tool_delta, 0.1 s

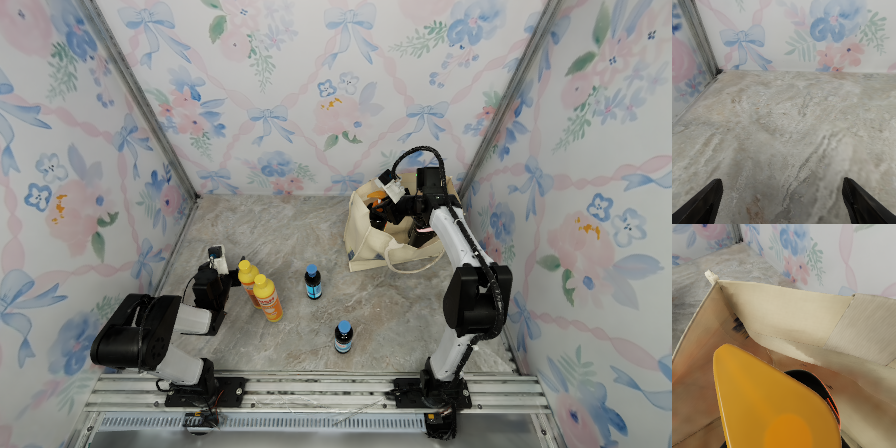R 139 641 595, -65 56 51, 62 0 79, 35. L -349 795 489, -10 29 95, 100 2 9, 92. Camera 889, 1 78 63, 100 -1 0

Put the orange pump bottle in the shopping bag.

R485495515505499498465 L500500500
